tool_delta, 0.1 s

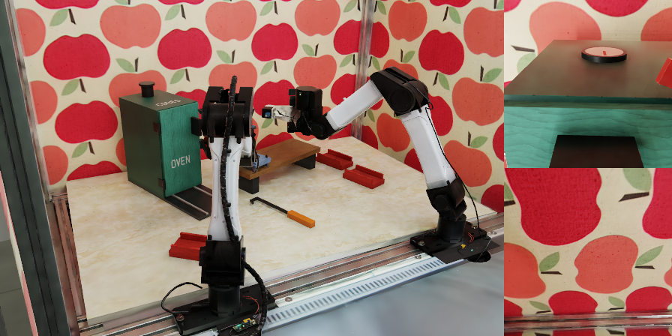R 140 410 1460, -7 0 100, 0 -100 0, 91. L -139 416 1261, -67 -2 74, 0 100 3, 92. Camera 632, 0 40 92, 100 0 0

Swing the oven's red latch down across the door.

R500500500500500500501 L496494463502499491501
